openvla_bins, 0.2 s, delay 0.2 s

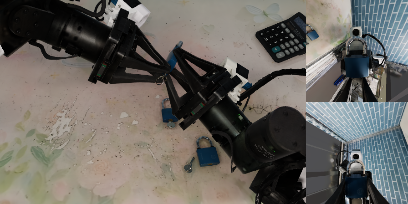R 34 -59 525, -64 -76 14, -44 50 74, 37. L 8 -46 501, 89 39 24, 42 -49 -76, 19. Camera 716, -1 -56 -83

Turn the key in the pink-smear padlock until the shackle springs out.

128 127 128 122 130 132 0 129 129 131 136 125 123 42
